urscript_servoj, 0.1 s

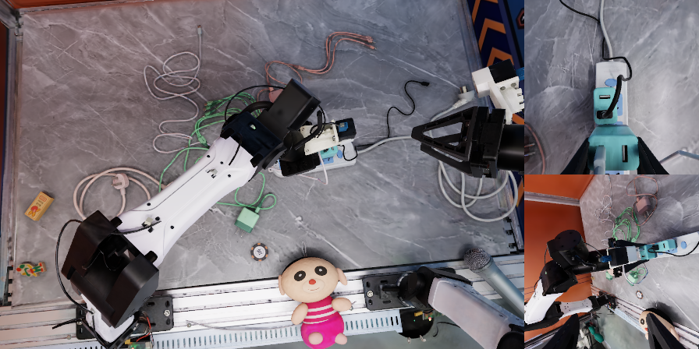R joints -20 79 85 -91 -55 1, 254 -246 302, 33 76 -57, -13 -56 -82, 60. L joints -48 121 98 -39 21 32, 300 -117 103, 3 -57 -82, -100 -8 2, 40. Camera 139 5 768, 18 -2 -98, -9 -100 0
servoj([-0.3409, 1.3794, 1.4815, -1.5865, -0.9679, 0.0239]) # right
rq_move(93) # right
servoj([-0.8357, 2.1186, 1.7085, -0.6734, 0.3730, 0.5588]) # left
rq_move(148) # left

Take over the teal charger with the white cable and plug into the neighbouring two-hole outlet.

rq_move(92) # right
servoj([-0.8404, 2.1295, 1.7082, -0.6496, 0.3740, 0.5484]) # left
rq_move(255) # left
